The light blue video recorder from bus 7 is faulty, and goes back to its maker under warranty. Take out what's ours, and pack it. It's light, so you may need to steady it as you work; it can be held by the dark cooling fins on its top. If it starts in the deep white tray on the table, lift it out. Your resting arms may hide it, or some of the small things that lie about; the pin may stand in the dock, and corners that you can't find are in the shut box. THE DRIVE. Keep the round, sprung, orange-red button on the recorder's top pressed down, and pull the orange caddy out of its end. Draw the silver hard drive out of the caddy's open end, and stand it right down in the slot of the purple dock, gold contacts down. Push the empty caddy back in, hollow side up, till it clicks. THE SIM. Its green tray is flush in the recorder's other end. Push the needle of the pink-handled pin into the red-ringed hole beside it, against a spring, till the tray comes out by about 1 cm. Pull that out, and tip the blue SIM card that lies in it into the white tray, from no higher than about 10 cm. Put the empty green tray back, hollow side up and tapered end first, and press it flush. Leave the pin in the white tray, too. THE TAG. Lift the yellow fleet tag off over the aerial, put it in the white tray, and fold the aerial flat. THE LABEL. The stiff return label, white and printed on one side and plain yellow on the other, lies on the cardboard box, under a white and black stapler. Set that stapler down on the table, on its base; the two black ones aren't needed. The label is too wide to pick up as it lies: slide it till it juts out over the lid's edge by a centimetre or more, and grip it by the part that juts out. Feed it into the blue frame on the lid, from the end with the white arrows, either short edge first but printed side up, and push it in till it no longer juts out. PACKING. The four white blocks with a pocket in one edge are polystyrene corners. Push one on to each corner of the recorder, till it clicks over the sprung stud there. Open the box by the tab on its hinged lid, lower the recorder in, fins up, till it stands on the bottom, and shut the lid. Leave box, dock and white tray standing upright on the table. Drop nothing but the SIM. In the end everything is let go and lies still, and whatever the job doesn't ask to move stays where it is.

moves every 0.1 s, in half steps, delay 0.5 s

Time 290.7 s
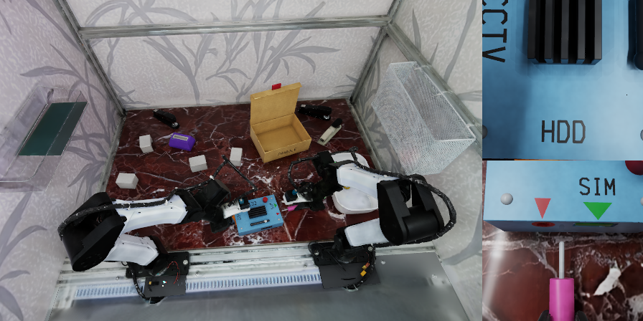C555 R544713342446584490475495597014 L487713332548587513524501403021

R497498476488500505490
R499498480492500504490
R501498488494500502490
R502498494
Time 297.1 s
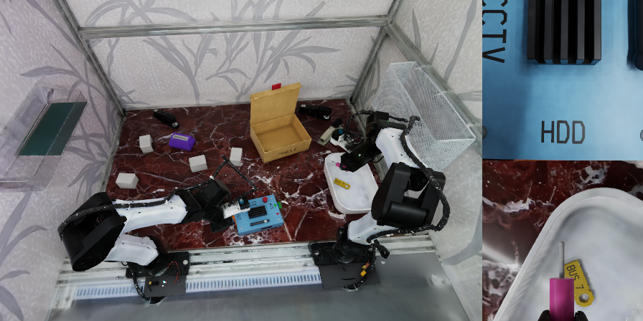C555 R592692375486597521588503546014 L487713332548587513524501403021

R526560495497506488490
R528536499499506488490
R526520499499506488490
R526510499499504488490
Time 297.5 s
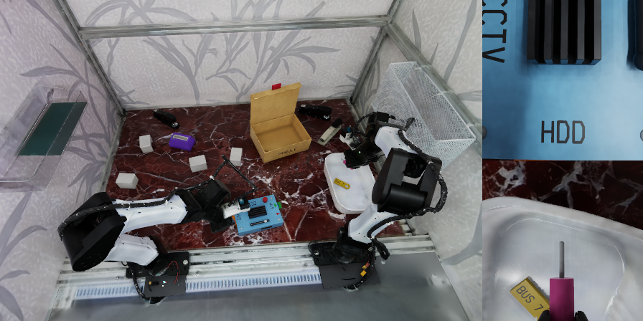C555 R598704378494598520595500530014 L487713332548587513524501403021

R524508495499504488490
R524508493497504488490
R524508493496504490490
R520508493496502492490
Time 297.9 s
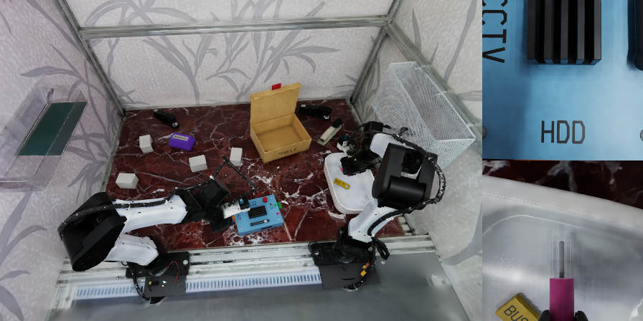C555 R599710378494598520596500529014 L487713332548587513524501403022

R514506495498502494490
R506504496
hold
hold
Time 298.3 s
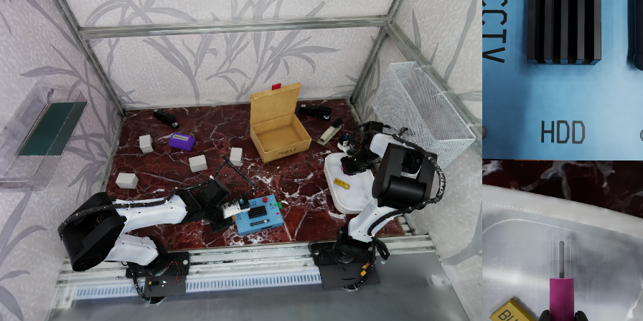C555 R600711378496598520596498528014 L487713332548587513524501403022

hold
hold
R498500500500498500514
R498500500500498500512
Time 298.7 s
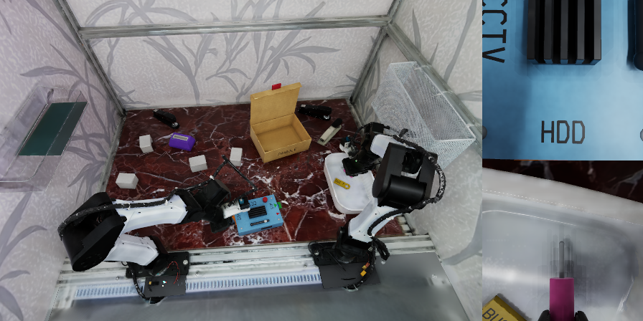C555 R602712377499598519596496526014 L487713332548587513524501403022

R493502486494498502510
R487504473488498505500
R483470469486496507500
R479438469488492509500
R466390490501476512500
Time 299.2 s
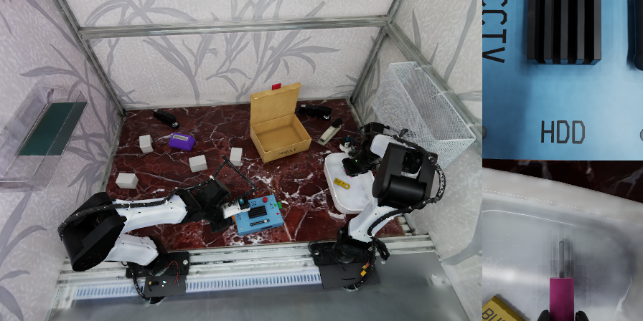C555 R602712377499598519596495526026 L487713332548587513524501403022

R455354510517462515500
R420376492521442525500
R390416465518426535500
R363460441512412541507
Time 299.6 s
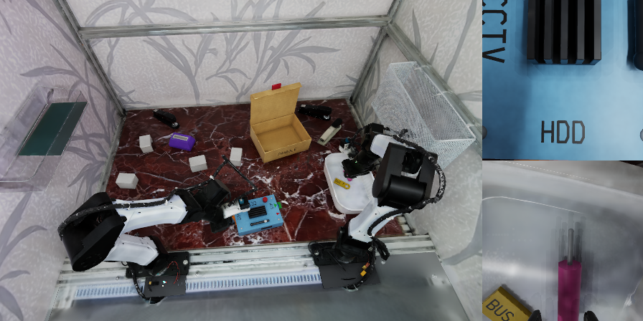C555 R601711374497599513596499528026 L487713332548587513524501403022

R355478439514406543507
R355488441518404545507
R356490445524404545500
R358496445528406547505
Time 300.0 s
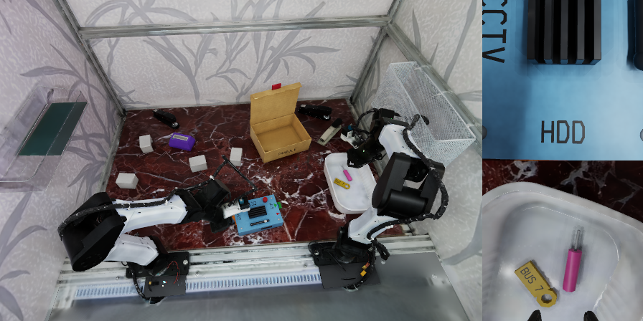C555 R595692376488597523588500547026 L487713332548587513524501403022

R360502445530406547500
R365512441530410549500
R369520442532414550500
R379530440526424547500
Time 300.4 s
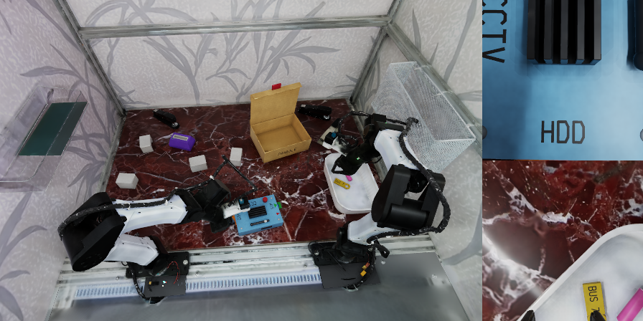C555 R577692368462591517558509581035 L487713332548587513524501403022

R389536441520432545500
R406536451512450537500
R418534458507464530500
R434526465501478524500
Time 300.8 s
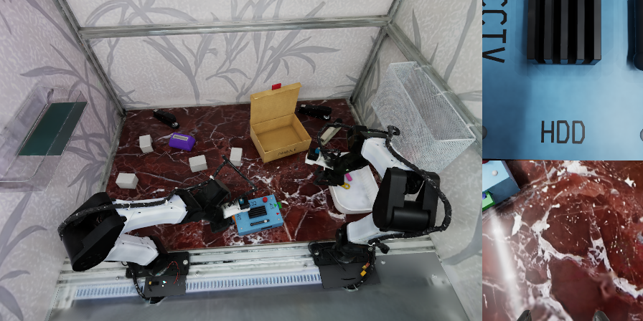C555 R558696359440580504514505599038 L487713332548587513524501403022

R444520465497486518500
R461506478495494514500
R475496487493500512500
R482488493491502512500
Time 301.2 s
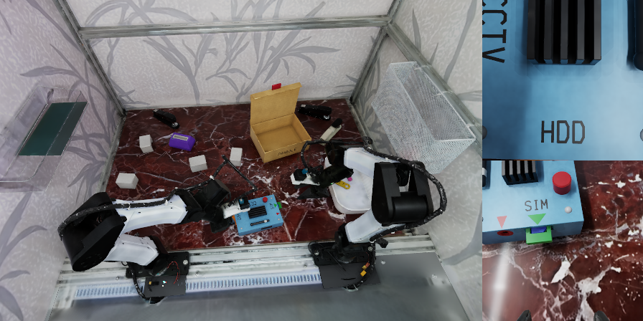C555 R544705350431571488482499598038 L487713332548587513524501403022

R486488489490502510500
R487488487490502510500
R489488485488502509500
R491490486490500508500
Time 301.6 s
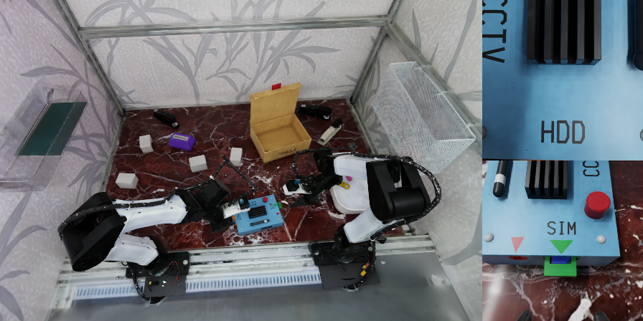C555 R538709347429569485475496597038 L487713332548587513524501403022

R493494488492500506500
R496496490494500504500
R498498494
R500500496
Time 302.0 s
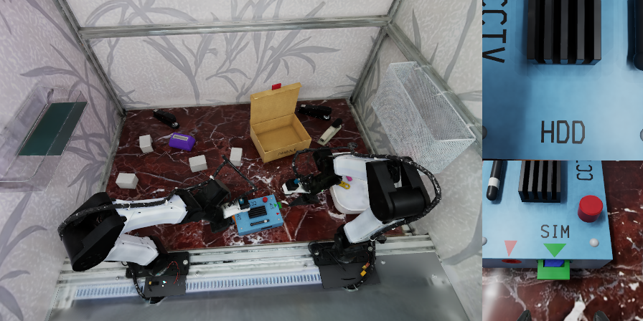C555 R537708348428567485476496597038 L487713332548587513524501403022

hold
hold
hold
hold
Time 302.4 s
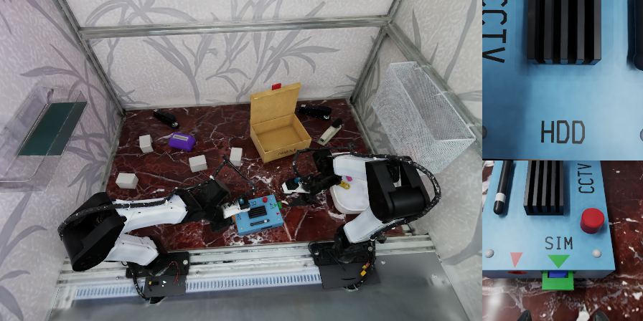C555 R536707346426565483476498597038 L487713332548587513524501403022

hold
R486514503
R472524505504502498500
R468528504
R472522509506504500500
R479516515508504500500
R483514511506502500500
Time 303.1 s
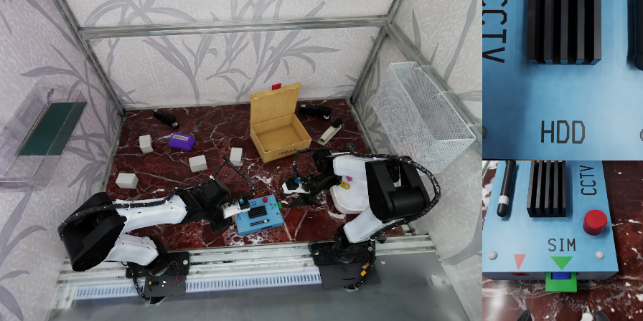C555 R536708346426564482476500597038 L487713332548587513524501403022

R488512507
R493506512506502498500
R497502512506502498500
R499502512506500498500
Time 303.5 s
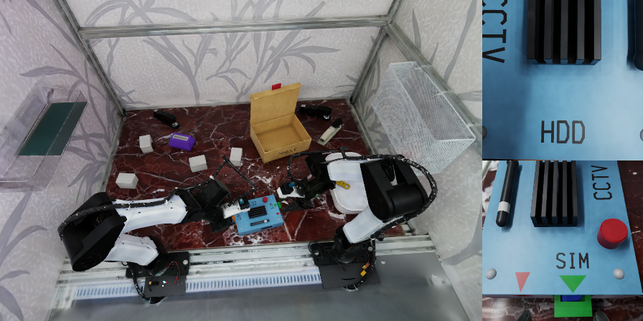C555 R532711343426564481476501597038 L487713332548587513524501403022

R499502512508500498500
R499502512508500498500
R499502512506500498500
R502502508
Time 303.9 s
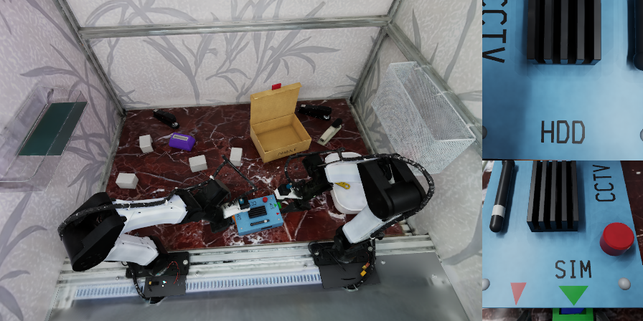C555 R530713343426564480476503597038 L487713332548587513524501403022

R502502506
R502502504
R500500504
hold
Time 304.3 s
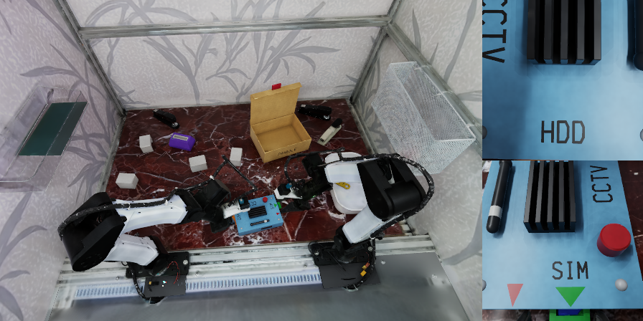C555 R530713343426564481476501597038 L487713332548587513524501403022

hold
hold
R500498504
hold
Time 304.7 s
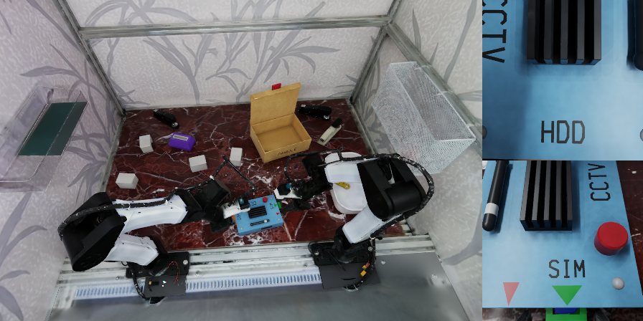C555 R530713344426565482476500597038 L487713332548587513524501403022

R500498504
R500498502502500502495
R500500500500500500495
R500500500500500500494
R500500500500500500494
R500500500500500500494
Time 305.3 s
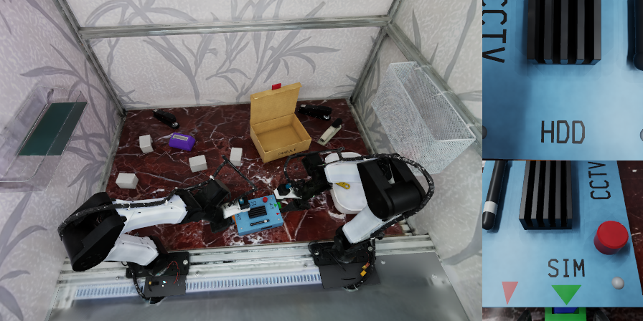C555 R530713344427565482476500597038 L487713332548587513524501403022

R500500500500500500494
R500500500500500500494
R500500500500500500494
R500500498500500500494
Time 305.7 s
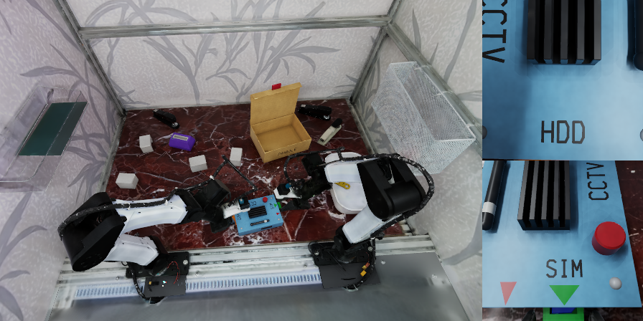C555 R530713344426565482476500597030 L487713332548587513524501403022

R500500498500500500495
R516500497500498500495
R532500494500494500507
R544500492496494498500
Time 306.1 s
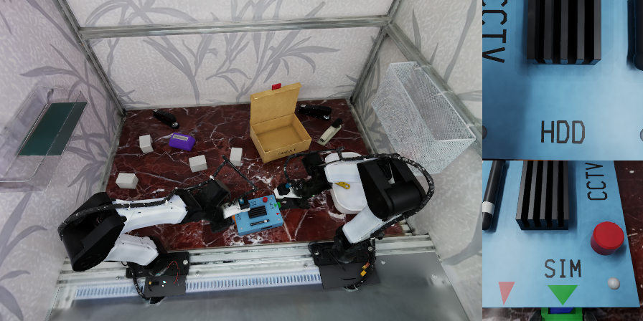C555 R530713344426565482476499597024 L487713332548587513524501403022

R549500486490496498500
R559486489482508493500
R569472489477520489500
R590442506479548483500
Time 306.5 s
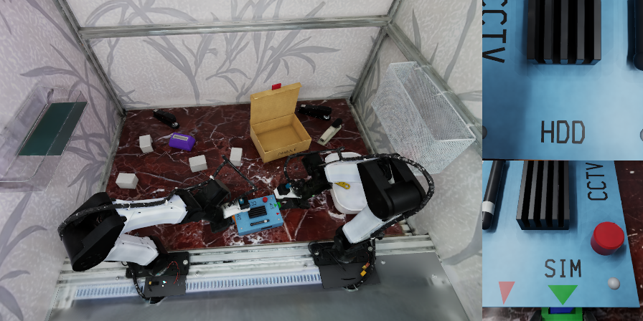C555 R532713345426566483476498597024 L487713332548587513524501403022

R603418519485568479500
R615414530489584475500
R621428534485592475500
R621460528477596477500
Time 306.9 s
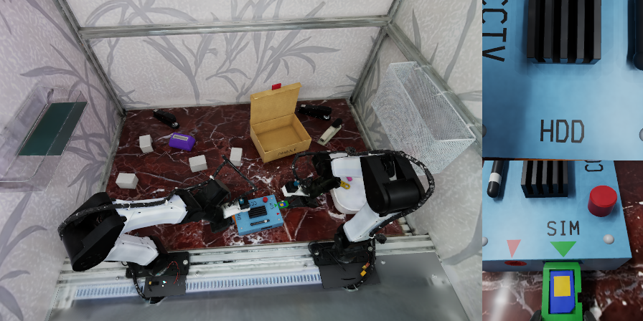C555 R540712346427566483482505598024 L487713332548587513524501403022

R623484528475600479500
R625496528477602479500
R629496534481606477500
R634494536485606473500
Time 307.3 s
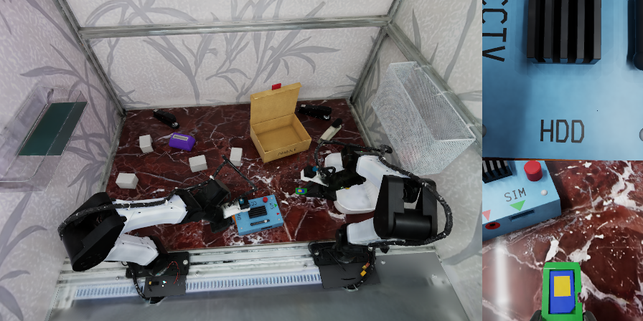C555 R558698354433573514523502597024 L487713332548587513524501403022

R640492541488604467500
R632490536488584453500
R623488532489564443500
R593486526485526429500
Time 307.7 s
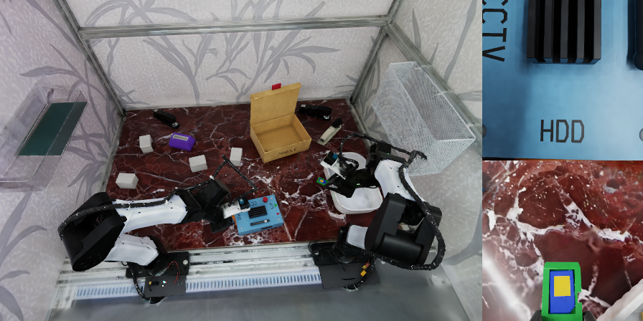C555 R576696357454582533568508573024 L487713332548587513524501403022

R563484521482494419500
R543480520478472411500
R539476518478464409500
R537476516476460407500
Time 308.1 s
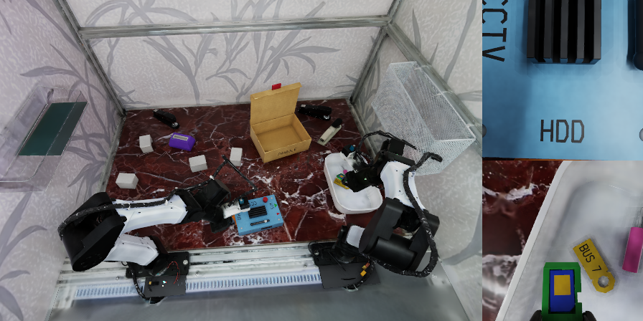C555 R593696361486591538592498538024 L487713332548587513524501403022

R535474516474458407500
R533472516475458405500
R529468517475456405500
R525468517477456405500
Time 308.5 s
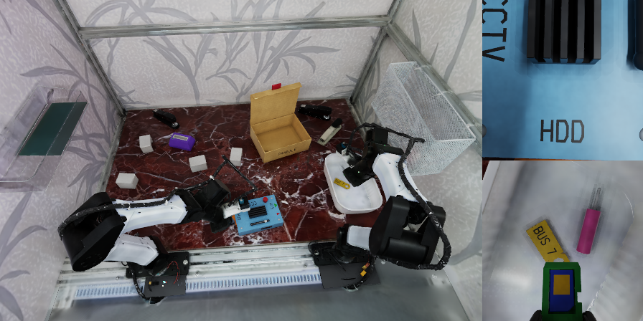C555 R596696364516595528581471551024 L487713332548587513524501403022

R521472517476456407500
R518478511478458411500
R516486507478460415500
R514486505482464425500
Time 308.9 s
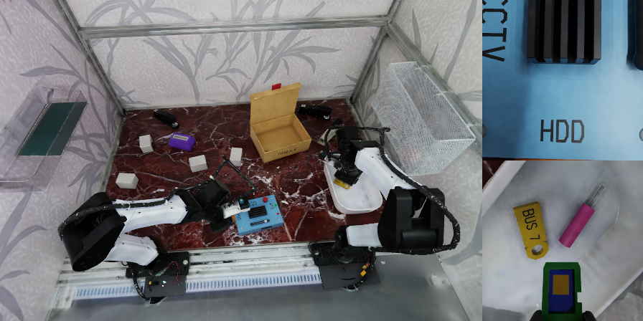C555 R596695365546586523548455575024 L487713332548587513524501403022

R514484507483470431500
R514484505489476443500
R512488503490480453500
R512486499496488466500
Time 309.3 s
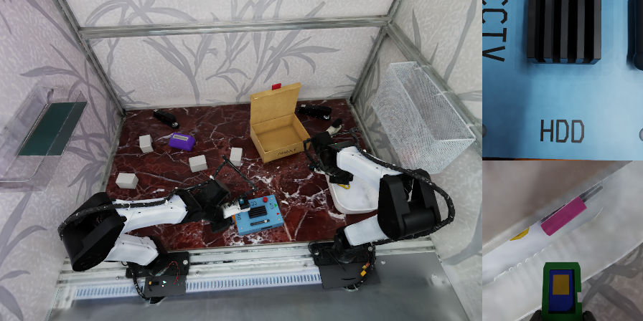C555 R595695367569567527508456589024 L487713332548587513524501403022

R512484501499492474500
R512484501501496480500
R512486499501498482500
R512486499501498484500
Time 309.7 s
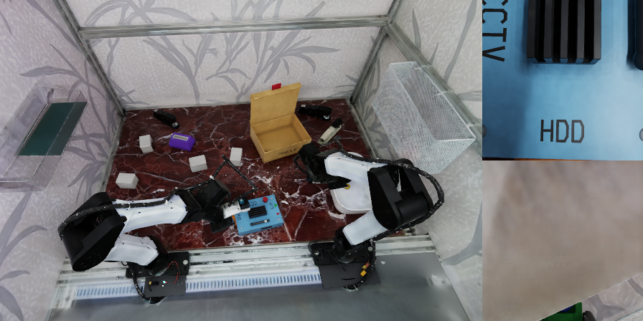C555 R595696367579553533485465593024 L487713332548587513524501403022

R510486498501498484500
R508488498501498486500
R506490498502498490500
R504494500502500494500
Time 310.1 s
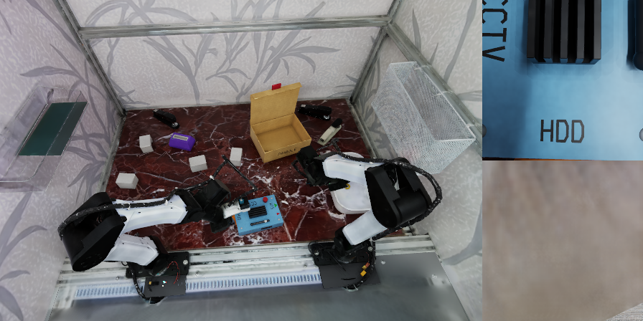C555 R595696368580549534481467592024 L487713332548587513524501403022

hold
hold
hold
hold
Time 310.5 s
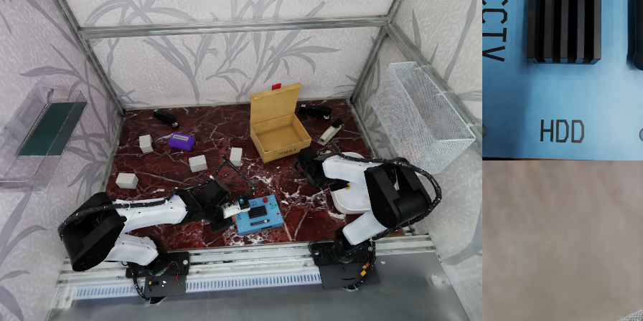C555 R596694368582545535478468592024 L487713332548587513524501403022

hold
R494510494505514526500
R491518486510526553500
R489516483512538577500
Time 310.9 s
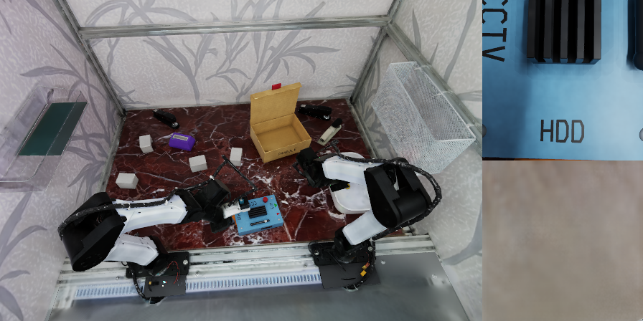C555 R596694367583543535478468592024 L487713332548587513524501403022

R487512479514544589500
R471498475505536596500
R451492472495522600500
R417480470481496601500
R389470473475474601500
